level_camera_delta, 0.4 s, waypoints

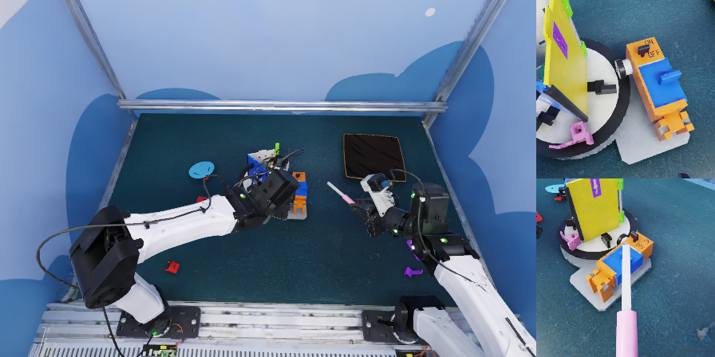R 223 670 377, -60 48 64, 74 3 67, 11. L 22 690 423, 24 70 67, 94 1 -35, 52. Camera 847, 0 82 57, 100 0 0

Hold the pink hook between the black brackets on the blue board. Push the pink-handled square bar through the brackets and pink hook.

R539501509500493499489 L538537493512476496501
